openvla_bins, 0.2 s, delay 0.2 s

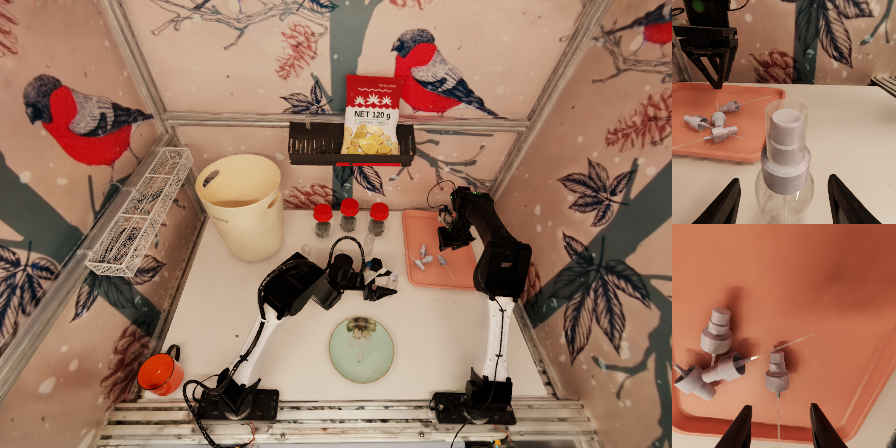R 392 84 1050, -2 61 79, 99 -8 9, 40. L 175 187 958, 99 6 15, 5 76 -64, 59. Camera 916, 3 -66 -75

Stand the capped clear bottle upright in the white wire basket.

128 128 128 129 128 128 109 130 124 124 128 117 136 162
